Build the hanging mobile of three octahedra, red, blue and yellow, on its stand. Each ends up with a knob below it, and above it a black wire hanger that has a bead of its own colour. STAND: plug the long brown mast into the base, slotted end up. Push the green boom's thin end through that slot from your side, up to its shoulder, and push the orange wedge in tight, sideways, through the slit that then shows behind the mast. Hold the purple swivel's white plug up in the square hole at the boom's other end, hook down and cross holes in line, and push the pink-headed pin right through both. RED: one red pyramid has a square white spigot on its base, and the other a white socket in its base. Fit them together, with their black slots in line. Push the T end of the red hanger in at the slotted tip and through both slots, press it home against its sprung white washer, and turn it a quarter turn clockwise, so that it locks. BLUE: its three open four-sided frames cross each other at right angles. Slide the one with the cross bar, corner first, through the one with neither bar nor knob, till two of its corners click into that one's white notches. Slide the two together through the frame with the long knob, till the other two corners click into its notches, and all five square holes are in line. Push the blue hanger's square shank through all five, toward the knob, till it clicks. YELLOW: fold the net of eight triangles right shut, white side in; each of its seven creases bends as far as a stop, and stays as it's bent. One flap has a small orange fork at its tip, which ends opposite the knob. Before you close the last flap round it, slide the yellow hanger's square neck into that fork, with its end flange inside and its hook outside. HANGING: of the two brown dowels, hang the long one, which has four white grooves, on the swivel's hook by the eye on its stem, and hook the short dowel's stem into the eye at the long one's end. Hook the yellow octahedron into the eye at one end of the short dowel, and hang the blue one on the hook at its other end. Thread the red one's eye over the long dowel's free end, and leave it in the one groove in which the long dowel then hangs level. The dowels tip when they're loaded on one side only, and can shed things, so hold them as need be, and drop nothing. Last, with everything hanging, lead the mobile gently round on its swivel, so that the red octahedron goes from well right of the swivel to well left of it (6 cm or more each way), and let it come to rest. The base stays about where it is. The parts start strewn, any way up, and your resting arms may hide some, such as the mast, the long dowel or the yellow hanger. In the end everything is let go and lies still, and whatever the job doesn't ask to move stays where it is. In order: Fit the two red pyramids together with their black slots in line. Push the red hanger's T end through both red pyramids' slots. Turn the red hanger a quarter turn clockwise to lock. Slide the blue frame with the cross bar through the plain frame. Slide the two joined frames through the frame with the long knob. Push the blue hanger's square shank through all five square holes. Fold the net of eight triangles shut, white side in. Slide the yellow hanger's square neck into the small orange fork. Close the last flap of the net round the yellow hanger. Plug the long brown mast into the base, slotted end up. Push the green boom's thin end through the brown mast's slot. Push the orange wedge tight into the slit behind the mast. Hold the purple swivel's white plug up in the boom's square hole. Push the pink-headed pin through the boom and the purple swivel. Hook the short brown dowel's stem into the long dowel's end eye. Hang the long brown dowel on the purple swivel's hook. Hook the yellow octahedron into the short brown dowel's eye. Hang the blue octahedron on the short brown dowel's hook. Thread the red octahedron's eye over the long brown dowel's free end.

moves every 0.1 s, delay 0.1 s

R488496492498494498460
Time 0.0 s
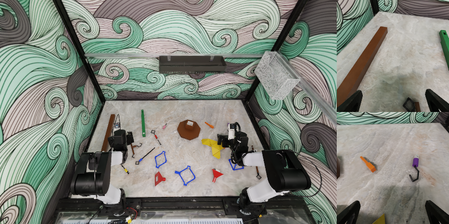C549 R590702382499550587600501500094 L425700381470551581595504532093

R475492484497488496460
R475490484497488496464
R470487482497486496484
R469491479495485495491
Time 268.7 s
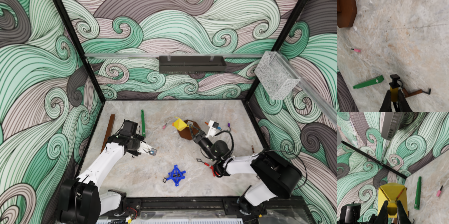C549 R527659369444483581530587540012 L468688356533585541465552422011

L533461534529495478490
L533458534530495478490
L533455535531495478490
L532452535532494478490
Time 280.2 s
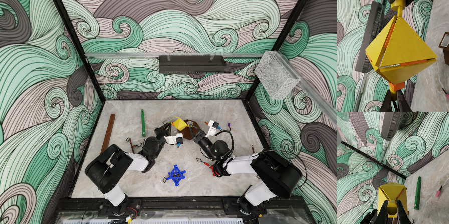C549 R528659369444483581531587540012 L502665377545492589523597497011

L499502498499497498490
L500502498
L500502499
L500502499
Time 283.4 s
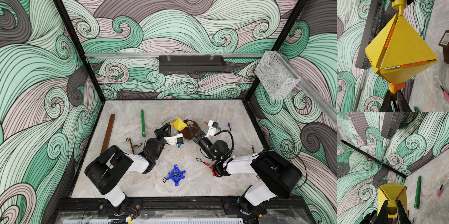C549 R527659369443483580530587540012 L502665377541493591525597497011

L501501499500500501514
L501501499500500501512
L501500500500500501510
L495496504
L493496505501497499500
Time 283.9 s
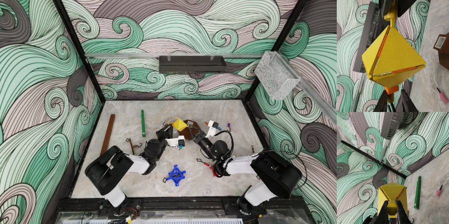C549 R527659369443483581531587540012 L504666375544494590523597495022

L494496505501497499500
L495496504501497499500
L495496504
R497497502503496498490 L489492499496501498500
R493495504507492496490 L483488494490505498500
R490492506511489494490 L482483491485510498500
R487489506513486493490 L486489489480514499500
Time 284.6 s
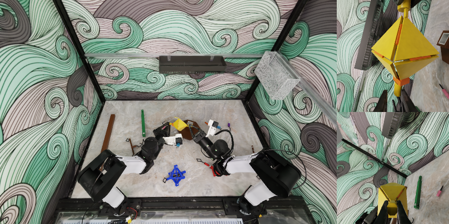C549 R527658370440481578530585544013 L499662375544496590524597492022

R487496505513485490490 L491496493476516501500
R485492503514483490490 L497503495472518503500
R484488501516482491490 L500506496470520503500
R484487500516482491490 L501507495470520503500
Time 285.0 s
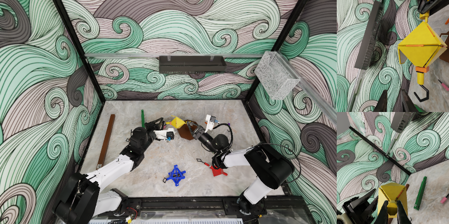C549 R524656374430478568529577556013 L492653375553508584523594476022

R485489500516482491490 L502507496470521502500
R485491500515482491490 L502505495470521502500
R486492501515482490490 L503505497470521501500
R486494501514482490490 L505508497470521502500
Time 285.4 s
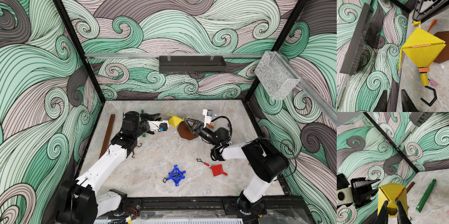C549 R520652376418474551524566571013 L489648377564527572517587453022

R487495501514483490490 L506510496470521502500
R487498502512483490490 L507509495471520501500
R490503501507487492490 L507511491477516500500
R491505502507488491490 L508512491477516500500
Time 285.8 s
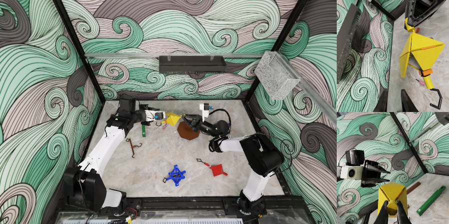C549 R517647377410473533515551584013 L488645381573542554507574433022

R491506504506487490490 L509511492476517500500
R492506507505489491490 L510507497478516500500
R494507507503491492490 L511511493480514499500
R494511505501492493490 L512514487482512499500
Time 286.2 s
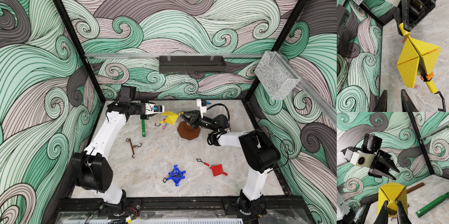C549 R514645377405475519507540591013 L490644383578550537497562422022

R496512505498494494490 L511512487486509499500
R498512506497497495490 L509509490490507498500
R500511506495499496490 L507507491492505498500
R500510506495500497490 L507506493493505498500
